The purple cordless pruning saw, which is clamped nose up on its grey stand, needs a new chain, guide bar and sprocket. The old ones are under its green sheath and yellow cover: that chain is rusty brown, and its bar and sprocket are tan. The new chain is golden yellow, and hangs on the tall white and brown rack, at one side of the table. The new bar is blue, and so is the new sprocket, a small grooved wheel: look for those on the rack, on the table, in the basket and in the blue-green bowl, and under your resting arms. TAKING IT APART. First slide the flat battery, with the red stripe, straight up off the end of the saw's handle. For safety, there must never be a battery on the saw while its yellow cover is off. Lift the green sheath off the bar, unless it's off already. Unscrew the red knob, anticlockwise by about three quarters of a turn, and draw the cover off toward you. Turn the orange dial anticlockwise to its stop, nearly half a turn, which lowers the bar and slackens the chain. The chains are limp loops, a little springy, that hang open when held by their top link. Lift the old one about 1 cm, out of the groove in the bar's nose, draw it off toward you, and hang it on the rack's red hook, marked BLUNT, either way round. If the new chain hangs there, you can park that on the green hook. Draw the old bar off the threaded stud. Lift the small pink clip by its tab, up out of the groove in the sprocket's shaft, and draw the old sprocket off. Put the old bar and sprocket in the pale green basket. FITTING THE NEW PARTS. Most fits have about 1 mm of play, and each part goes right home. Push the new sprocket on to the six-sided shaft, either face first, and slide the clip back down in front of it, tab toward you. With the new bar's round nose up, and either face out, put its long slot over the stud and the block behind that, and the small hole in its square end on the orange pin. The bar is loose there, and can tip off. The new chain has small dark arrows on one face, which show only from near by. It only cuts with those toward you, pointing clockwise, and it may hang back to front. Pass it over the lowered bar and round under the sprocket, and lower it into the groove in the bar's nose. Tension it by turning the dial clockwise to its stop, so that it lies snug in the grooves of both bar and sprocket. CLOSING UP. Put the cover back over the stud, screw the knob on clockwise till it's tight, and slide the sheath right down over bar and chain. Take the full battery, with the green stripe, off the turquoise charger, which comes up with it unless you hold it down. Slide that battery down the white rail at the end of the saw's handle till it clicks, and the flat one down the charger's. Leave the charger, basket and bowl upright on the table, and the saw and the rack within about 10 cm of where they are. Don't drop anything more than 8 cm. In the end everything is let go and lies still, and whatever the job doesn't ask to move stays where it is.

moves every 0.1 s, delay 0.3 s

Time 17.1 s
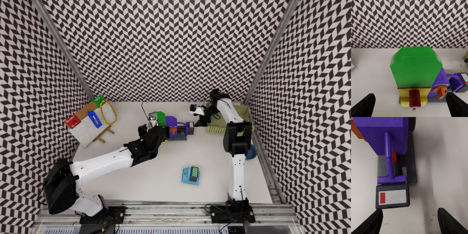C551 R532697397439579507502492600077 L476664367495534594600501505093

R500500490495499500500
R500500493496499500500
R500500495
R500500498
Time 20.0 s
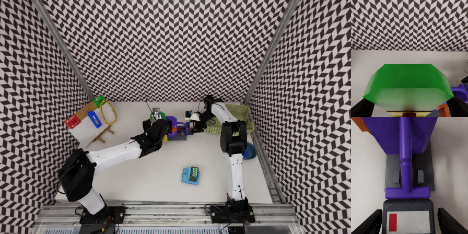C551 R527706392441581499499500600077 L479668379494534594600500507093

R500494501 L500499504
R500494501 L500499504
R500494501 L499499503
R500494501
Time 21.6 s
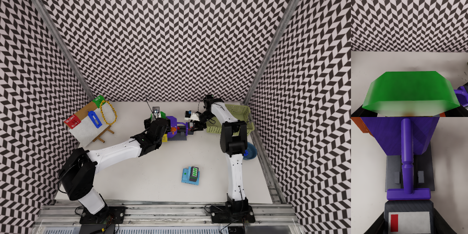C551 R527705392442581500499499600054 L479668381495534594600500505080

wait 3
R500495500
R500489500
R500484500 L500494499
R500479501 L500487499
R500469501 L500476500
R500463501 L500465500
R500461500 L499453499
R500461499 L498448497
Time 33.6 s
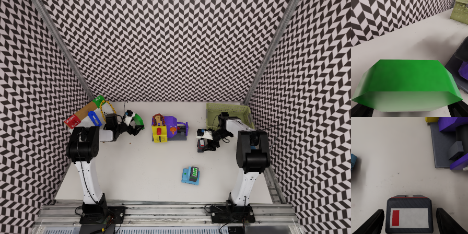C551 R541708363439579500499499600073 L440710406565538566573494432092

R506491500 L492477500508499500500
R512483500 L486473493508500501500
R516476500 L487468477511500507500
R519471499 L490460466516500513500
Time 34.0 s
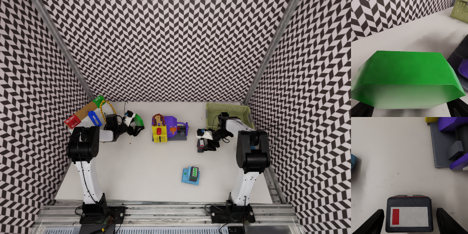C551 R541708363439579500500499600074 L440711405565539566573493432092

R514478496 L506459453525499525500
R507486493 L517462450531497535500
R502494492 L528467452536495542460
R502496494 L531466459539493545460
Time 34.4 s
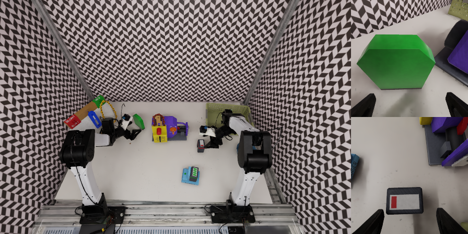C551 R545703365439579502501498600074 L437708395561541568575499433092

R502497496 L526464468541488546470
R502497497 L522462473542484545491
R502497498 L522459479543481544495
R502497499 L522457481543478543500
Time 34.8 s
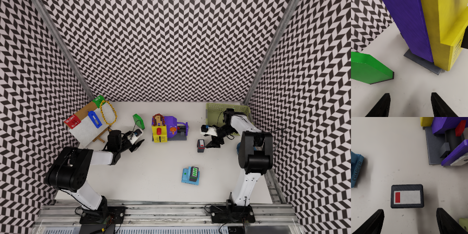C551 R546701364439579501501500600074 L450704373548544576564542435051

R501498500 L525454488542475541500
L527455491541472540500
L524455509535472533500
L521450522531474524500
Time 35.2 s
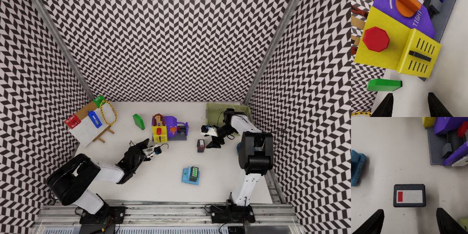C551 R546700363440580500499499600074 L467700360530531590534585460045

L506454520522479511500
L494465512515485504500
L489476503508490500500
L492483501506494499500
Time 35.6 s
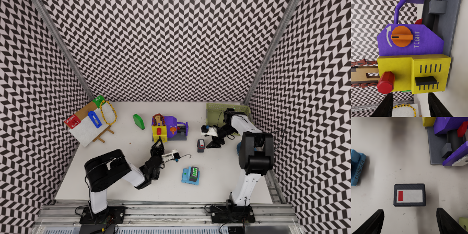C551 R546700363440580500499499600074 L481696360511511599503599488045

L495487501504496498500
L497488501504497497500
L499491501503498497500
L500493501502499497500
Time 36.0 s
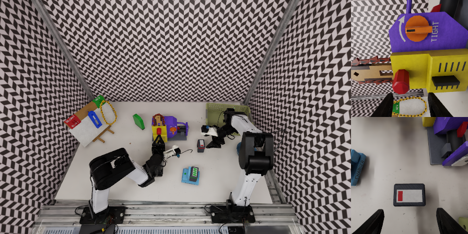C551 R546700363440580501499499600074 L480690363500502600497600498045

L501496501
L501498500
L501499500
hold
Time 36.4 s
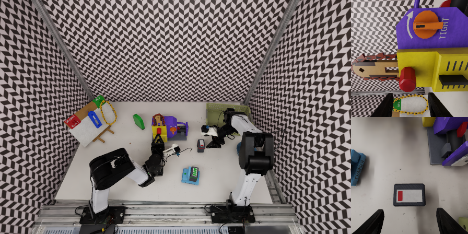C551 R546700363440580501499499600074 L479688363497499600499600501045

L501499506500501497500
L500499512499501495500
L499499515499501496500
L499502514
L500504511
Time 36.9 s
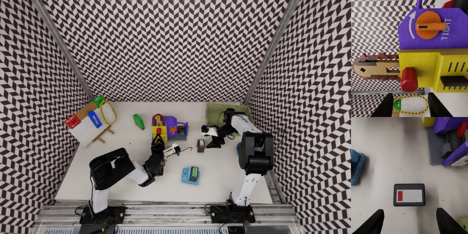C551 R546700363440580501499499600074 L479687364497498600501600502045

L502505509
L502505509
L502506510
L501508511
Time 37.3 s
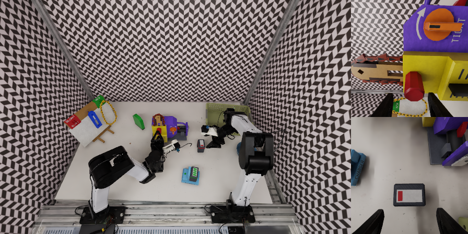C551 R546700363440580501499499600074 L479686367496497600504600503045

L502509511498502501500
L502509510498502502500
L502509510498502502500
L502508507498502502500
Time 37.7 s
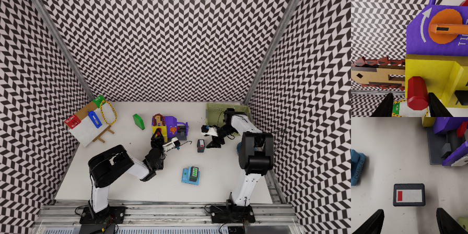C551 R546700363440580501499499600074 L479685370496497600505600503045

L501508505497502502500
L501508503497501502500
L501508502497501502500
L501506502
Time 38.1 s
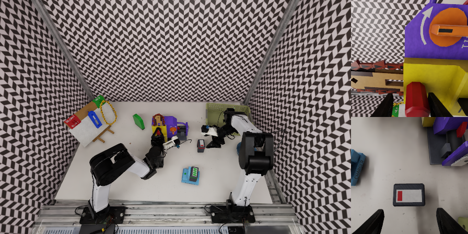C551 R546700363440580501499499600074 L479685372496497600505600503045

L500506502
L500505502
L500503501
hold
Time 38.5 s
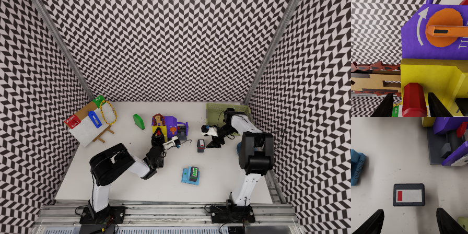C551 R546700363440580501499498600074 L479686373497498600504600502045

hold
hold
L500500500501500500471
L500499500501500500471
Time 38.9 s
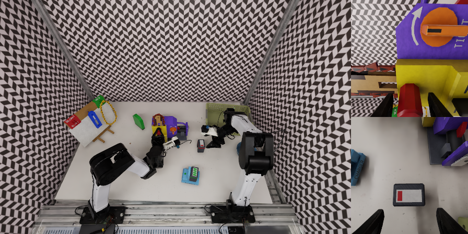C551 R546700363440580501499498600074 L479687373497500600503600500045

L500499500501500500485
L500500500500500500491
L500500500500500500491
L500500500500500500491
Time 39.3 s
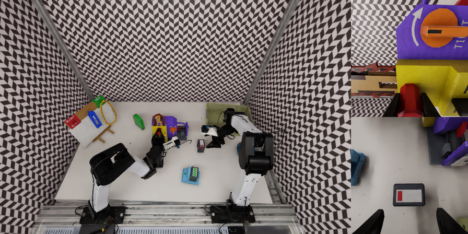C551 R546700363440580501499498600074 L479687373498499600504600501026

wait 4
L500500500500500491490
L500500500501500483490
L500500499501500467490
L500500499501500454490
L500500499502500445490
L500500499502500441490
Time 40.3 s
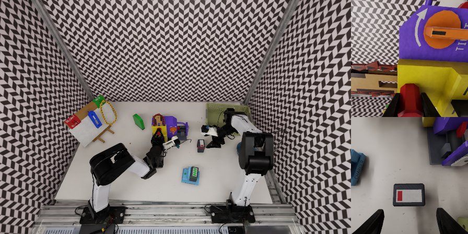C551 R546700363440580501499498600074 L479687373497499600509600501026

L500500499502500439490
L500500499502500437490
L500500499502500437490
L500500498502500436490
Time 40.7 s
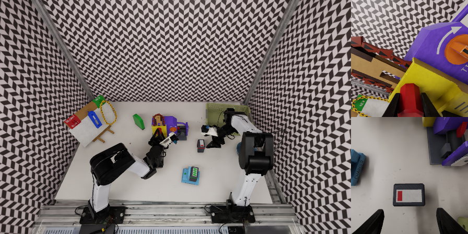C551 R546700363440580501499498600074 L479687373496499600557582503026

L500501498501501437490
L500501499501501436490
L500501499501501443490
L500501499501501450490
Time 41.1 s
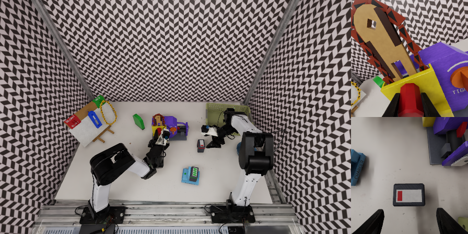C551 R546700363440580501499498600074 L479687373494499600593536506026

L501501499501502462490
L501501500500502470490
L501501500500502481490
L501501500500502489490
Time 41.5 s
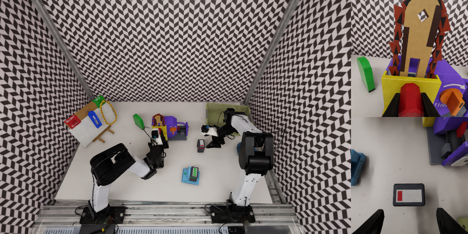C551 R546700363440580501499498600074 L479687373493499600598484507026

L501501500500501495518
L501501500500501498518
L500501500499501499513
hold
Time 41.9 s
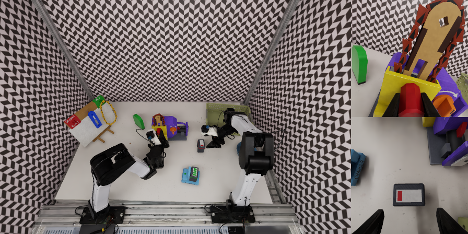C551 R546700363440580501499498600074 L479687372493500600593465507027

hold
L499502500
L499502499499500512500
L499501499499500522500
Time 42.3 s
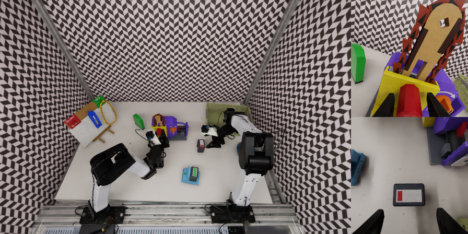C551 R546700363440580501499498600074 L479687373494500600592462506042

L499501499499500542500
L499501499498500558500
L499501499498500569500
L498501499498499574500
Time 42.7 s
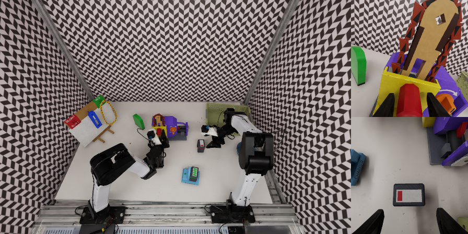C551 R546700363440580501499498600074 L479687373494500600596472506042

L498501499498499577500
L498501499498499578500
L498501499498499578500
L498501499498499579500
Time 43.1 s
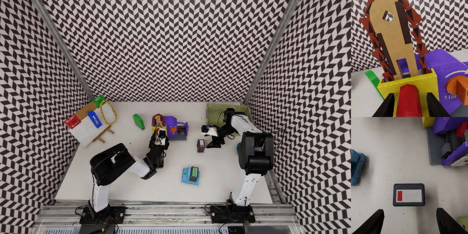C551 R546700363440580501499498600074 L479687373495499600595531505042

L498501499498499579500
L498501499498499579500
L498501499498499570500
L498501499498499561500
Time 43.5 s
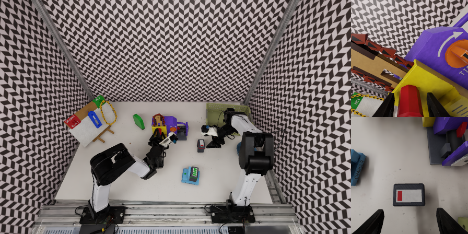C551 R546700363440580501499498600074 L480687373497498600549587503042

L498501499499499548500
L498500499499499538500
L498500499499500525500
L498500499500500515500
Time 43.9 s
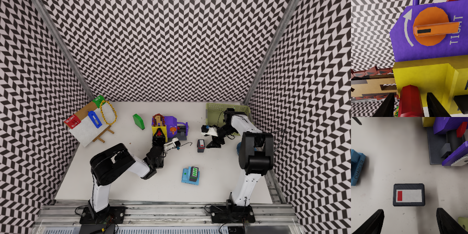C551 R546700363440580501499498600074 L480687373498499600487599500042

L498500499500500508500
L498499499500500504500
L498499499500499502474
L498499499500499501474
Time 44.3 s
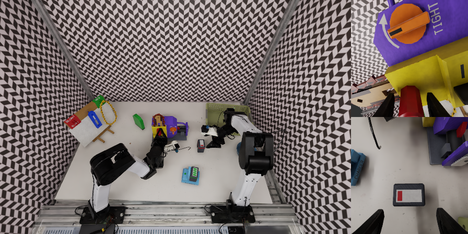C551 R546700363440580501499498600074 L480688373499500600463593499042

L498499499500499501486
L498499499500499500491
L498499499500500500491
L499499499500500499491
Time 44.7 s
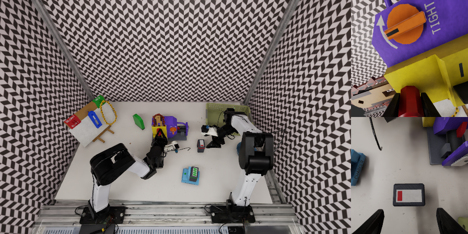C551 R546700363440580501499498600074 L480688373499500600460592499026

L499499499501500490490
L499499499501500480490
L499499498501500462490
L499499498501500447490
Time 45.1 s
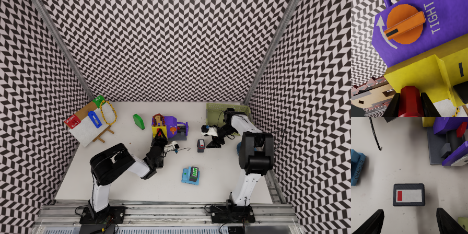C551 R546700363440580501499498600074 L480688373499500600460592500026

L499499498502499437490
L499500498502499432490
L498500498501499430490
L497500499501499428490
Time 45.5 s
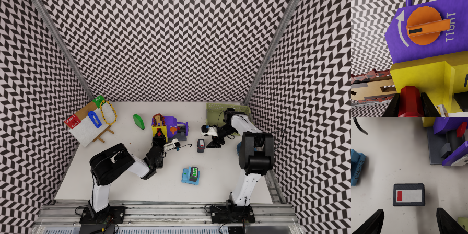C551 R546700363440580501499498600074 L480687373499499600491600501026

L498501499501499428490
L498501498501499428490
L498502498501499428490
L498502498501499428490
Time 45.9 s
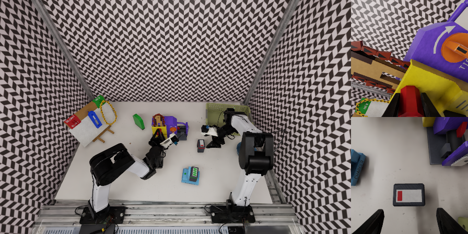C551 R546700363440580501499498600074 L480687373498498600553585502026

L498502499501499428490
L499502499500499428490
L499503499500499428490
L500503499500500429490
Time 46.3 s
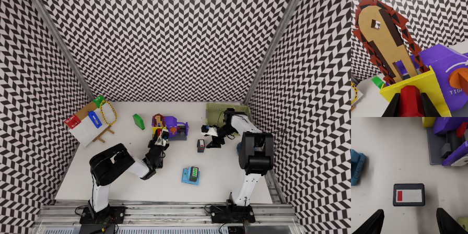C551 R546700363440580501499498600074 L479687372496498600595532504026

L500503499501500429490
L500503499501500430490
L500502499501500430490
L501502499501500430490
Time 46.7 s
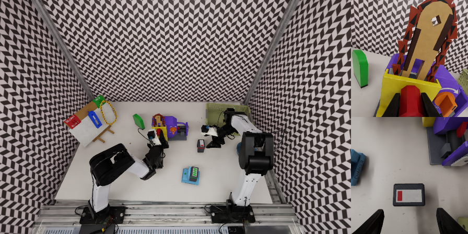C551 R546700363440580501499498600074 L479687372494499600593465505026

L501502499501500429490
L501502500501500429490
L501502500501500437490
L501501500500500445490
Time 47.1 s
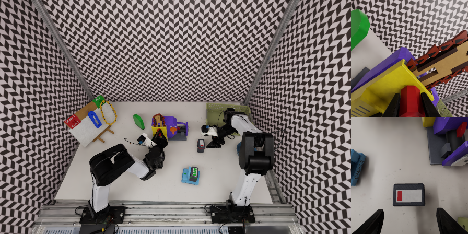C551 R546700363440580501499498600074 L478687372494501600551414504026

L501501500500500457490
L501501500500500466490
L501500500500500478490
L502500500500500487490
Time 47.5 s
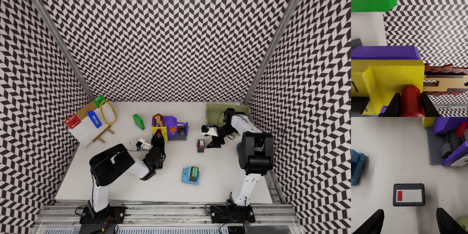C551 R546700363440580501499498600074 L478688371495502600494400502026

L502500497500500494490
L502500494
L501500494
L501500495
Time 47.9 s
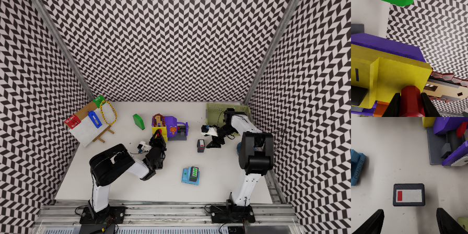C551 R546700363440580501499498600074 L479688371495503600472404501026

L501500496
L501500497
L501500497
L501500498
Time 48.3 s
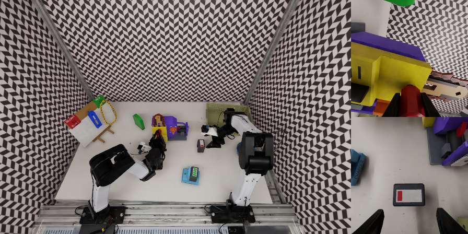C551 R546700363440580501499498600074 L478688371496503600470405501026

L501500498
hold
hold
hold
hold
